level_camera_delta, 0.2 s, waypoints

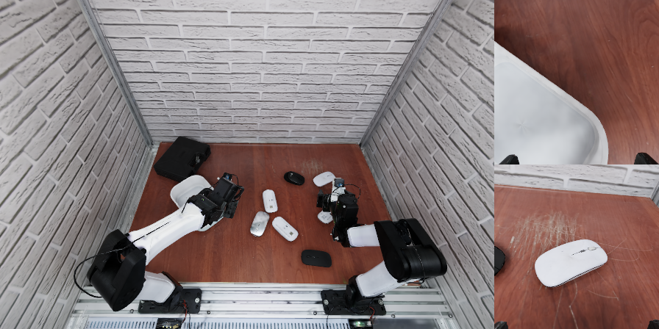R 369 793 504, 13 35 93, 99 -13 -9, 92. L -94 757 434, -2 79 61, 96 19 -21, 79. Camera 881, 1 77 63, 100 -1 0

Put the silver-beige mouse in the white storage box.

L534504479481501501499
